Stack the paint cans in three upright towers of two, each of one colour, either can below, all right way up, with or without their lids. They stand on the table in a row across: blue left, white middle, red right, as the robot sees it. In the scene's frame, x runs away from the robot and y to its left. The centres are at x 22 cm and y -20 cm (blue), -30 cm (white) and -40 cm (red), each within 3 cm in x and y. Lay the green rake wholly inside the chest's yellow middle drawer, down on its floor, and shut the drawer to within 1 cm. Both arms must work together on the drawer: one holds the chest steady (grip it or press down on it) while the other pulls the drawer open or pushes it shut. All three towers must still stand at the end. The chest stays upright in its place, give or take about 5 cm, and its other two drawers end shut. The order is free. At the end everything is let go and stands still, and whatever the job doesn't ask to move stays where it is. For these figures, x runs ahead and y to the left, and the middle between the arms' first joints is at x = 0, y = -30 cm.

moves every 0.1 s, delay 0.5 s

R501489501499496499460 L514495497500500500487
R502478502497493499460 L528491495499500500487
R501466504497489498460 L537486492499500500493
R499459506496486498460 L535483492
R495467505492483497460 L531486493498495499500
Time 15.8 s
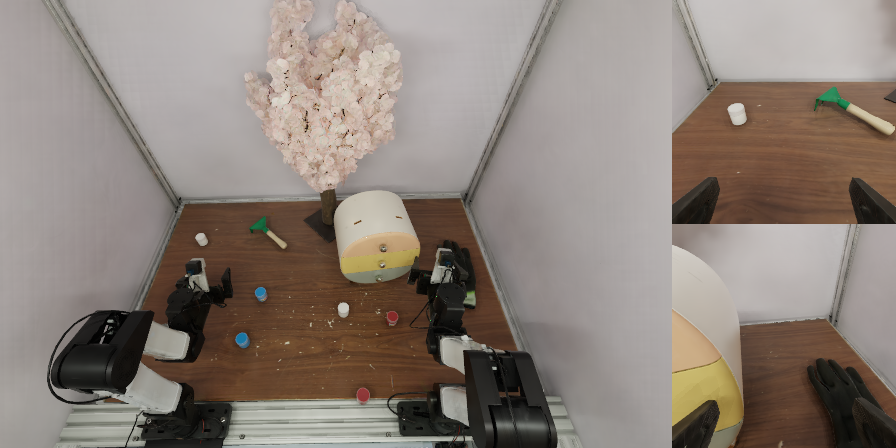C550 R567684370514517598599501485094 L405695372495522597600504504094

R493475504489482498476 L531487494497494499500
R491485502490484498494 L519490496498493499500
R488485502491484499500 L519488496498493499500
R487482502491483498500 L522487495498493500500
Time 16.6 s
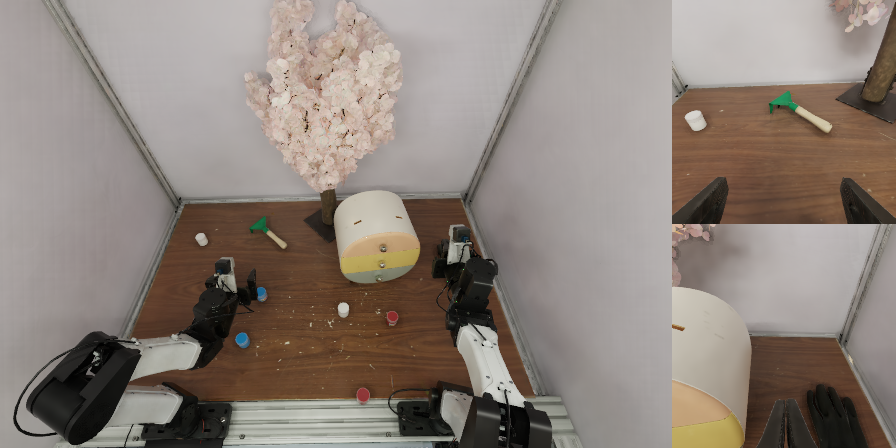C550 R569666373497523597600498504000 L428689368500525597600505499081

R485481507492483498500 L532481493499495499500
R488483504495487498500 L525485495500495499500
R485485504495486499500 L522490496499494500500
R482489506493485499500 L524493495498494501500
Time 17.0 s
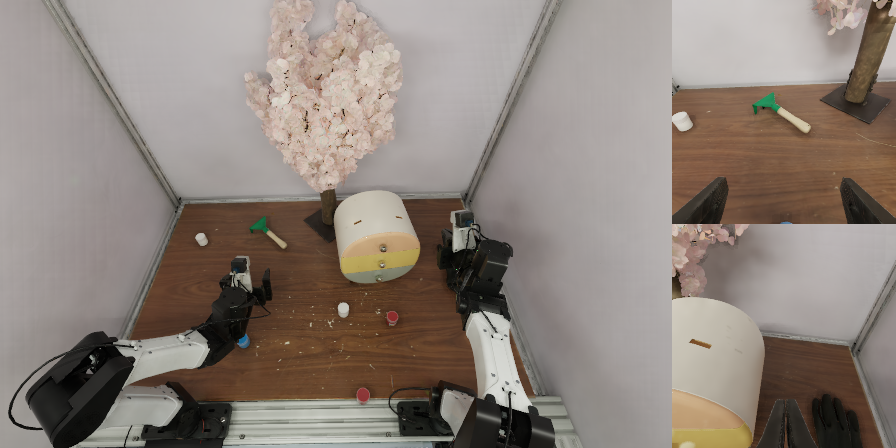C550 R567657375485527595599496517000 L439685366500526597600505499081

R479485510493484498500 L534488493498496501500
R482487507495487498500 L526488495499496500500
R477490506495486498500 L524491495499495500500
R473493507494485499500 L526494495499494501500
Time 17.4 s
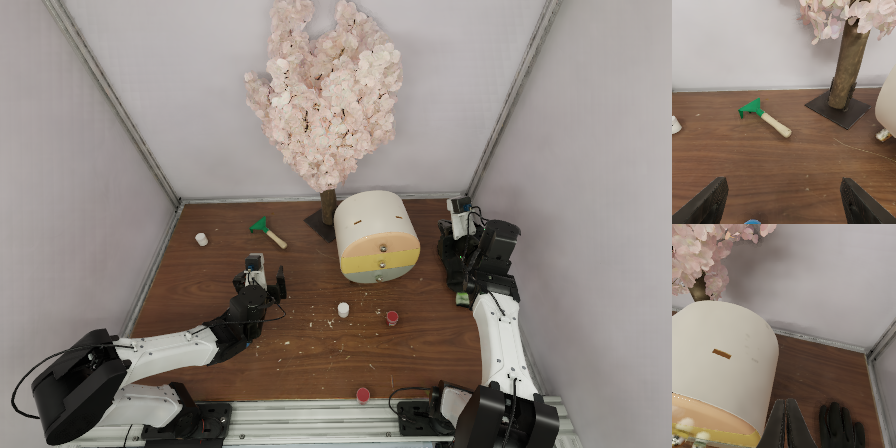C550 R564651377474533591596495529000 L450680364500526597600504499081

R469492512494483498500 L536493494499495501500
R475493508495486499500 L527493496500496501500
R472496508495486499500 L525494496500495500500
R469498510494486499500 L527496496501495501500
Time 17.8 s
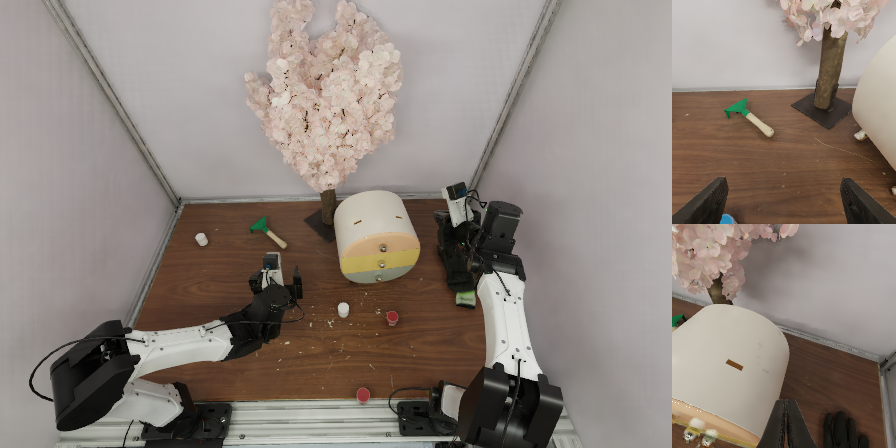C550 R561647381465538585592495540000 L461677362500527596600504499081

R463498515494484498500 L538496495501496501500
R470499511495487499500 L529497496501496501500
R470502510495487499500 L526499497501495501500
R468504511495487499500 L527499498501495501500
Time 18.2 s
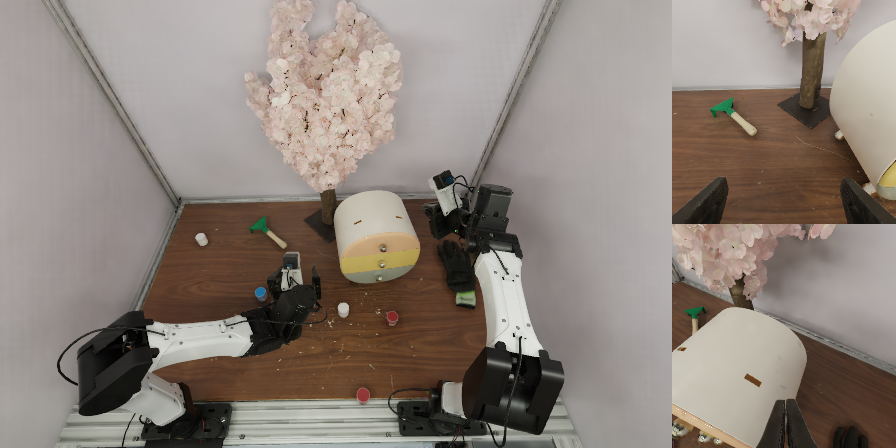C550 R554645385456544578586495551000 L473675361499528596600504500081

R462503516495485499500 L537500497502496501500
R469504511495488499500 L528501497501496501500
R470505510495488499500 L526503497502496502500
R468504510495488499500 L528504499502495502500
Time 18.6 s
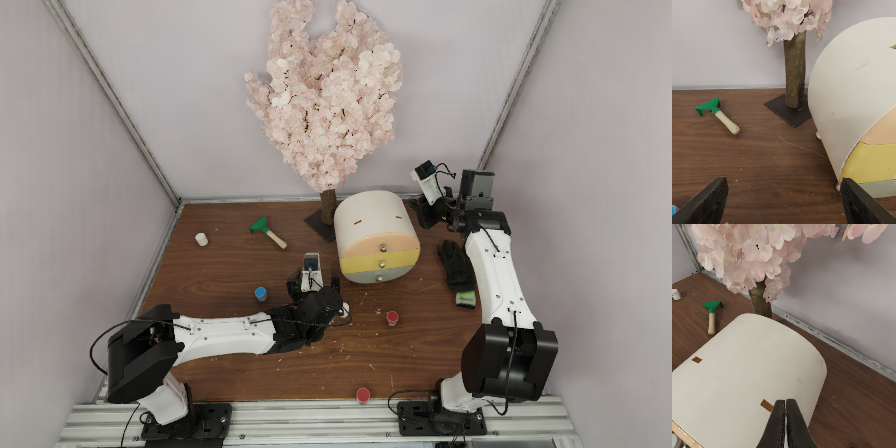C550 R545645391448549570579496561000 L485675360499528596600503500081

R462503515495486499500 L536505499503495501500
R469505510495489500500 L528505498502496502500
R482506502495492500500 L525507497502496502500
R493503495496496501500 L527508499503496502500
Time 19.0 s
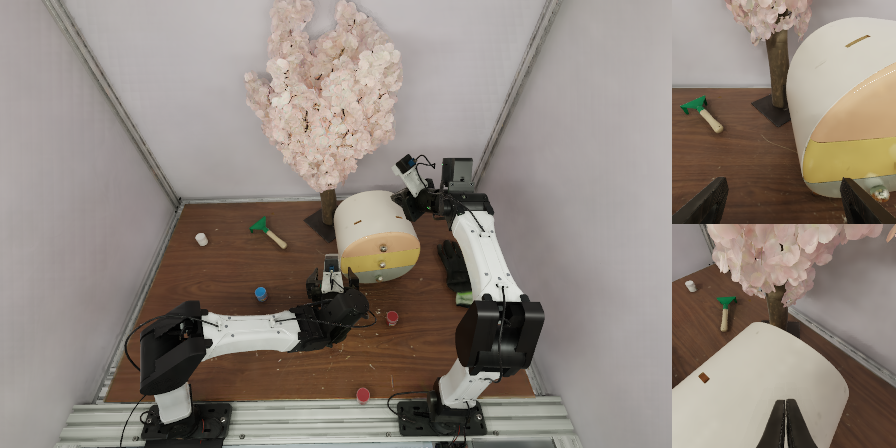C550 R535647396442553561571498570000 L497676359498527596600503501081

R496498496499497501500 L533509500503495502500
R497497497500497502500 L526510498503496503500
R496496498500497502500 L520509497502496504500
R497496498500497502500 L515506498503496503500
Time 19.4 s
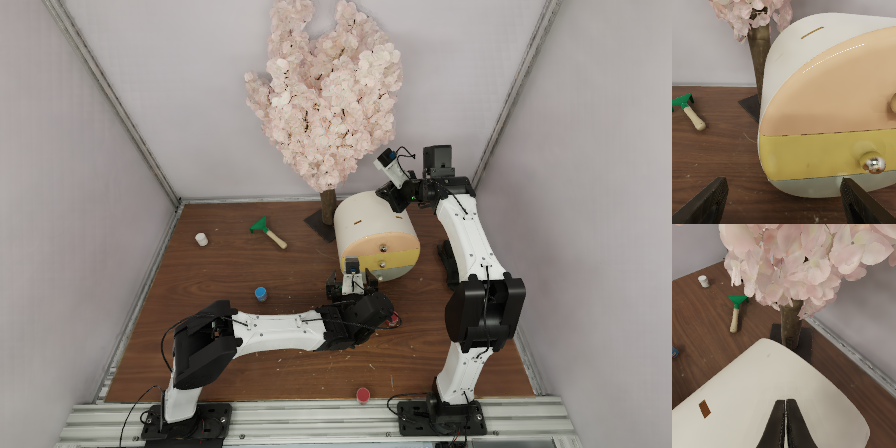C550 R526649401437557553564499577000 L508679360497526596600502503081

R497497499 L516503500503496502500
L513505498503497503500
R499503501 L511506498502497504500
R500503501 L508505497502497504500
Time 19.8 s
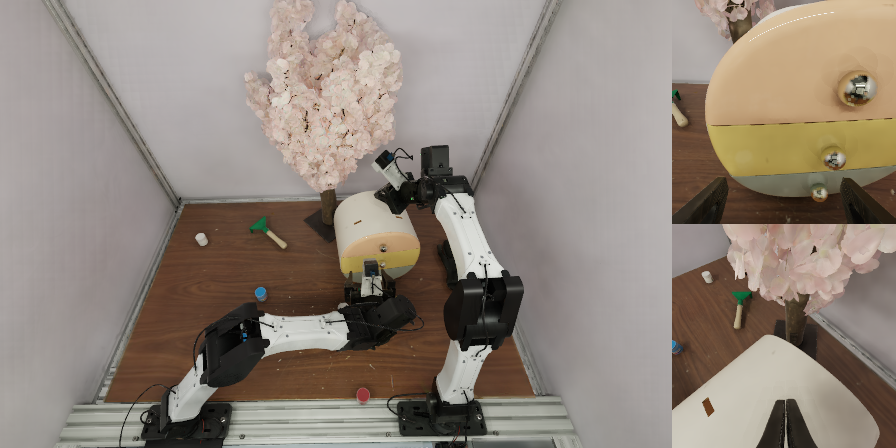C550 R526649400436557552563500578000 L519682360496525597600502504081

L507503498502497503500
L505503498502497503500
L506504498502497503500
L506504497502498503500
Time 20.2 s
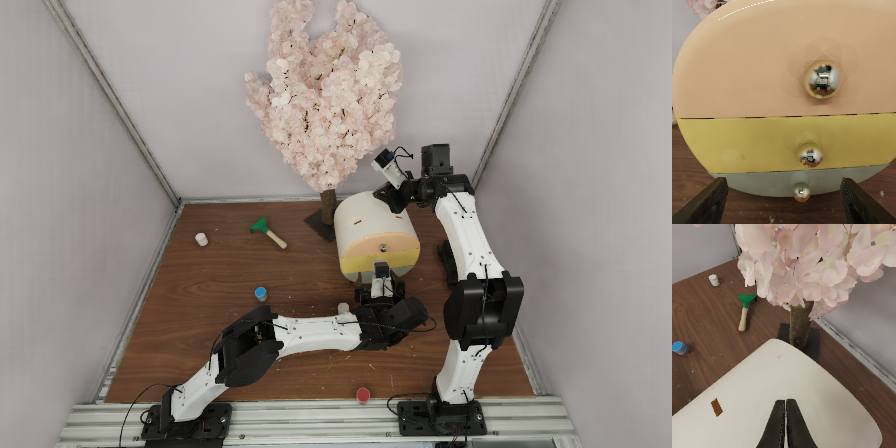C550 R525648400434556550561501579000 L525683361495523597600501505081

L504505497502498504500
L501503496502498504500
L500501497502498503500
L499500497502498503500
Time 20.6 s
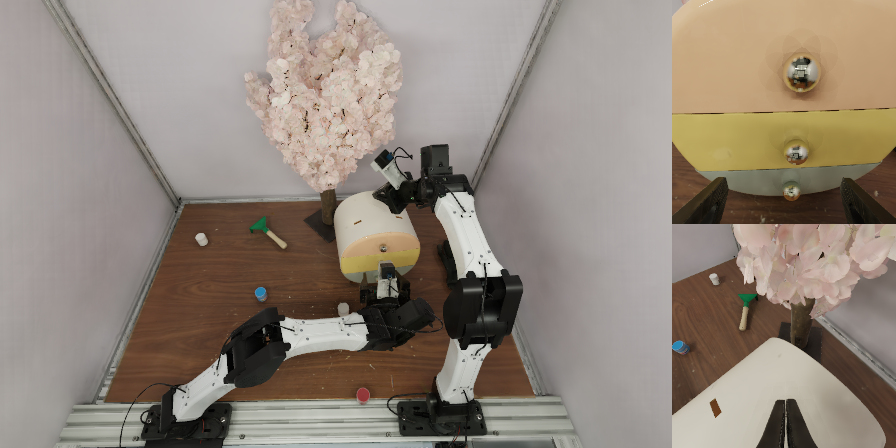C550 R525648400434557550561501579000 L528684361494523597600501506081

L498500498502498503500
L499500498502498503500
L499501498501498503500
L499501498
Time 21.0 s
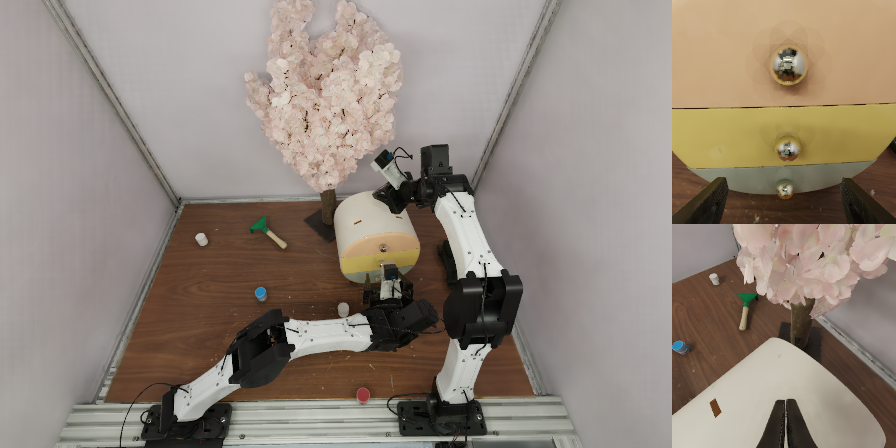C550 R525648400434557550561501579000 L529685361494522597600501506081

L498502499
L498501500
hold
hold
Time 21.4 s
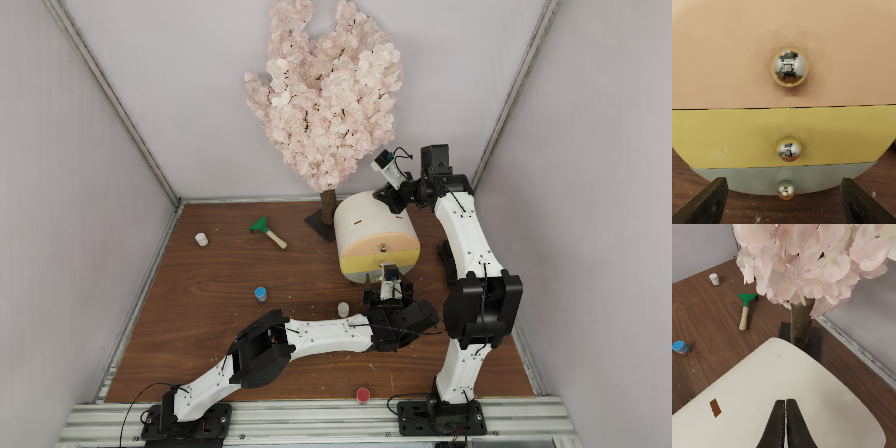C550 R525648400434557550561501579000 L529685361492521597600502507081

hold
R501505501500501500504 L501502515500498499494
R502511501 L502504530500496499494
R502512501 L502504529500496500488
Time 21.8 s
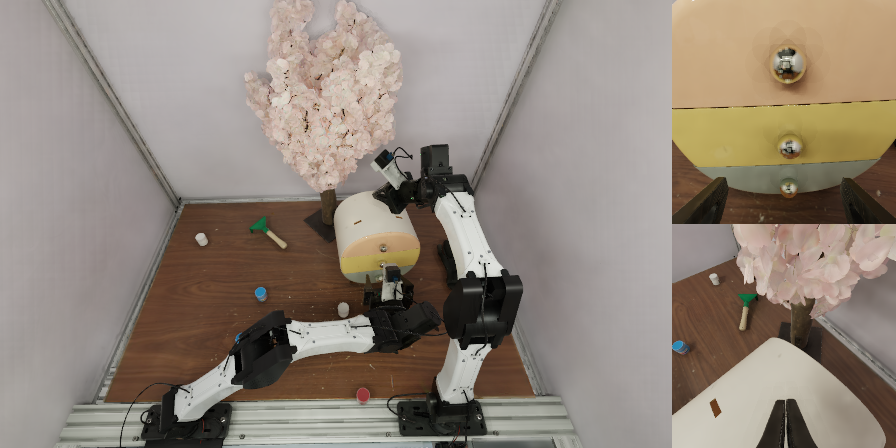C550 R525648400434557550561501579000 L529685360491521597600504508081

R503516500 L497504528499497502488
R504514501 L496503523499499503488
R505517501501502500500 L499499513499501502488
R506516501 L502499508499501501488
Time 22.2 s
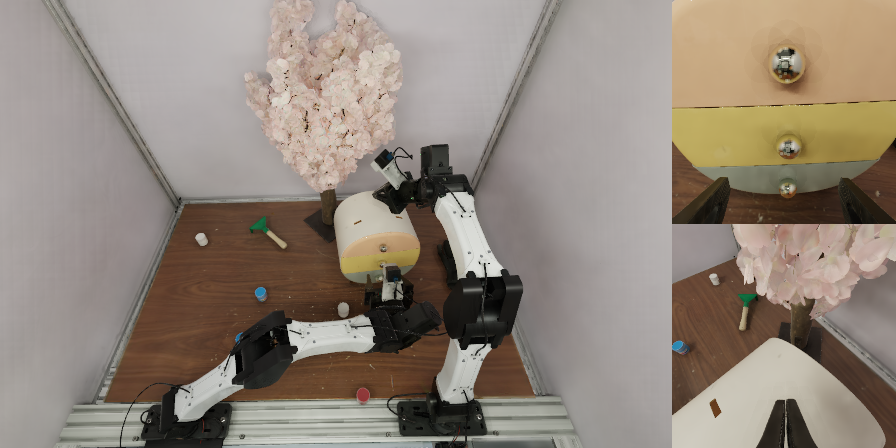C550 R525649400434556550561501579000 L531685361491520597600502509076

R506514502503502500500 L503500505499502500488
R507517501502503499500 L503500505499502500488
R507517500 L502501504498502500488
R507516499497503499500 L502502504498502501488
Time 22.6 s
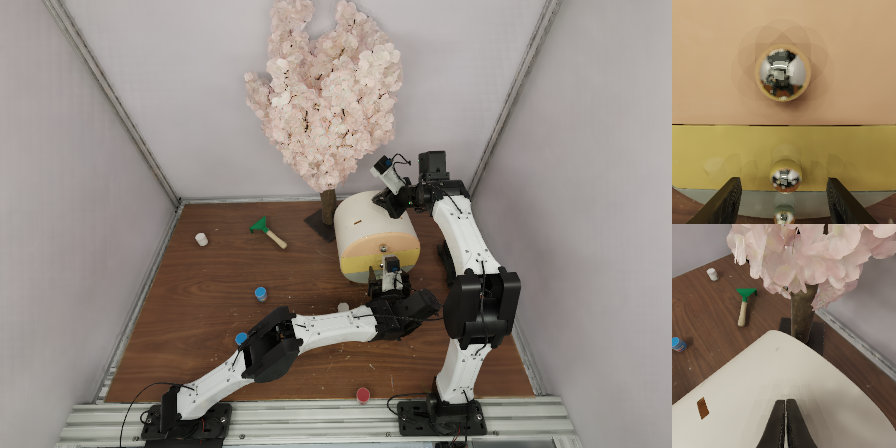C550 R525656400434558549561503579000 L529686369487520597599503513057

R507516498495503498500 L501502504498501500488
R507517497495503498500 L500501504499501500488
R506517498495503498500 L500500503499500500488
R507517497494503498500 L501500501500500500488
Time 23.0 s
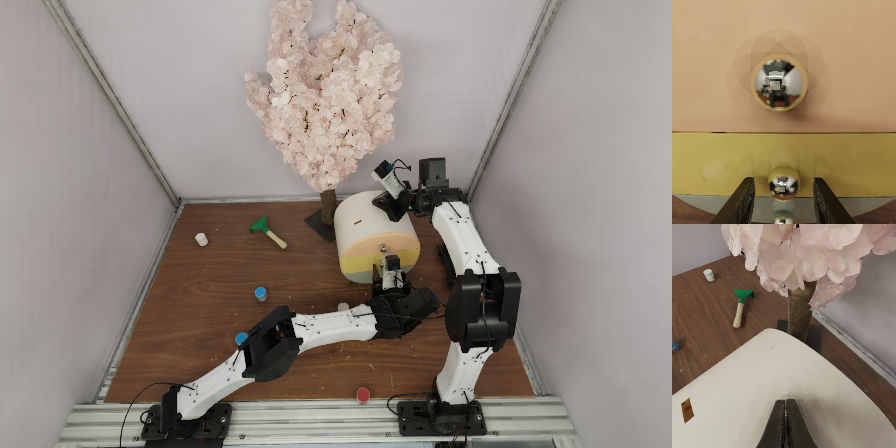C550 R525657402434553552561498579000 L529686369487520597599503513039

R506516497494503498500 L501500500500500500488
R506516496494503498500 L501500500500501500494
R505516496494502499500 L503500485501503500494
R505515496494502499500 L505500470503506500494
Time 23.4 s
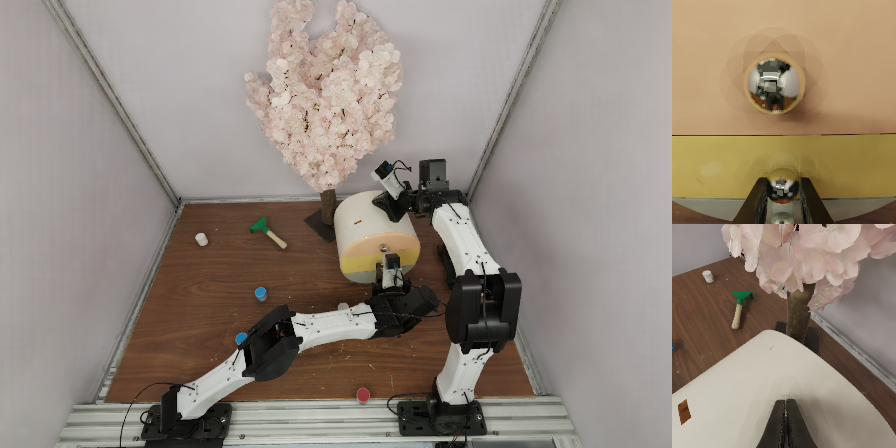C550 R525657402434553553561497579000 L529686370487521597599504512023

R504514497494502499500 L504500470503506500504
R504514497494502499500 L505500461504507500500
R503514498494502499500 L507500456504508500500
R503514498494502499500 L507500461503508500500
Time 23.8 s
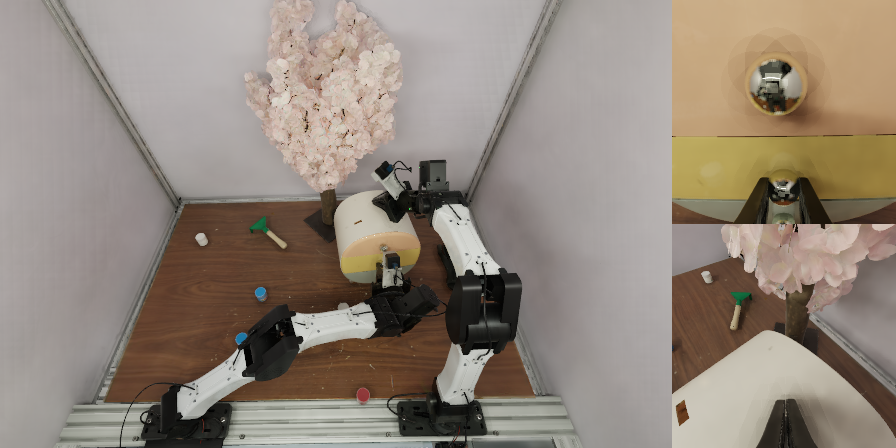C550 R525657402434552554561496579000 L529686370487520597599504512023

R502514498494501499500 L508500459503508501500
R502514498494501499500 L508500461503508501500
R502514498494501499500 L508500460502509501500
R502513498494501499500 L508500468501508501500
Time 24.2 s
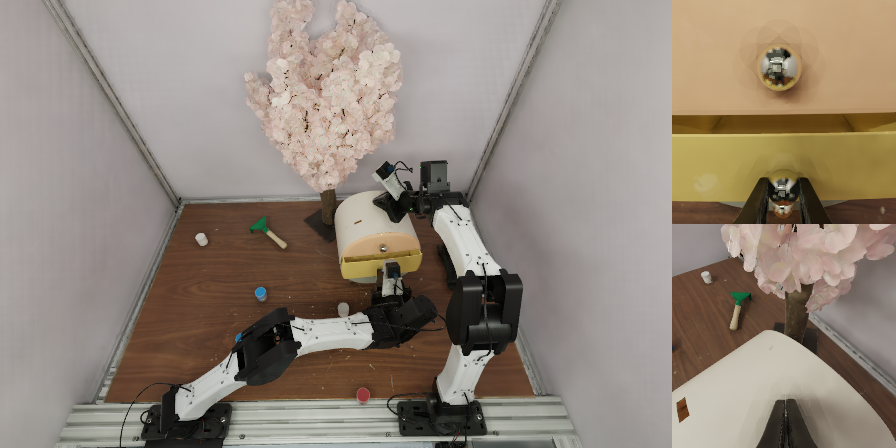C550 R526657402434552554562497579000 L530686362492516598600503507023

R502513498494501499500 L508500471501508501500
R502513498494501499500 L508500474500508501500
R502513498494501499500 L508500473500509501500
R502513498494501499500 L508500473500509501500
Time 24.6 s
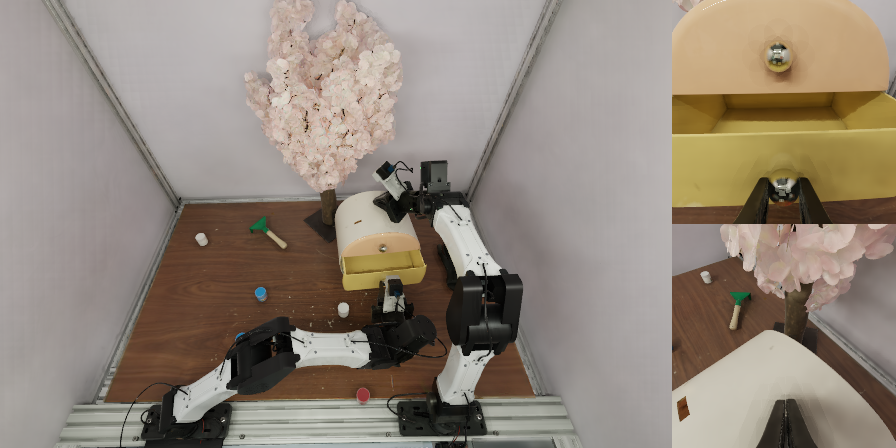C550 R526657402434552554562497579000 L531686352496511599600502504023

R502513498494501499500 L508500475500508501500
R502513498494501499500 L508500477500508501500
R502513498494501499500 L508500478500508502500
R502514498494501499500 L508500477499509502500
